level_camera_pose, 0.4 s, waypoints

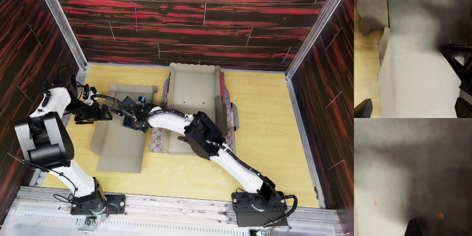R -220 873 529, -41 83 37, 88 46 -7, 0. L -333 780 493, 34 92 17, 94 -34 -5, 89. Camera 889, -1 84 54, 100 1 0
R445718382459583537588546493000 L417695373534592517594466495089

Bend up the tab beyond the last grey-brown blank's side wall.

R445720382460584536589545494000 L411701366521596518598479495089
